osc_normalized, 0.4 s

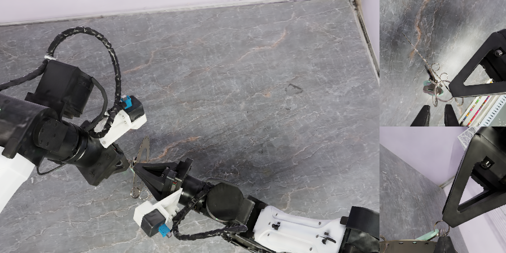R 247 88 169, 51 86 -1, 53 -30 79, 2. L 260 125 189, -7 -37 -93, -76 -58 28, 14. Camera 127 3 741, 33 -3 -94, -11 -99 0

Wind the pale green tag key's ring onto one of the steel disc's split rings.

[0.000, 0.000, 0.000, 0.000, 0.000, 0.000, 1.00, 0.003, 0.000, 0.000, 0.000, 0.000, 0.000, 0.70]
